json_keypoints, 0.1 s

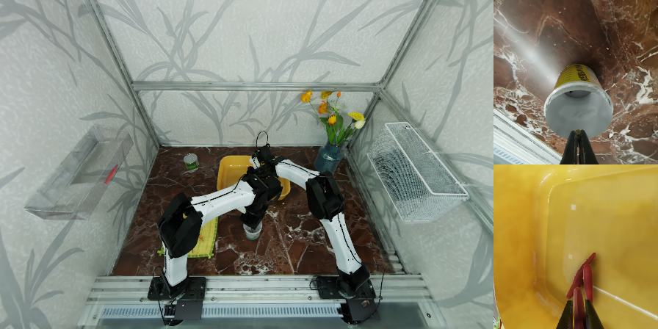R 453 54 55, 18 60 -78, 13 -80 -59, 11. L 209 26 114, -1 -1 -100, 82 -57 0, 2. Camera -128 59 868, 64 -1 -76, 0 -100 0
{"right": {"points": [431.7, -18.4, 148.4, 450.8, 66.4, 64.2, 454.6, 41.8, 46.0]}, "left": {"points": [210.3, 27.5, 233.8, 218.3, 19.9, 113.8, 200.2, 32.6, 113.9]}}

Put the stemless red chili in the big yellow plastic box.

{"right": {"points": [431.5, -14.0, 134.4, 449.3, 63.4, 43.3, 452.2, 39.8, 28.2]}, "left": {"points": [212.1, 26.1, 230.4, 220.0, 20.4, 110.3, 202.5, 32.3, 110.5]}}
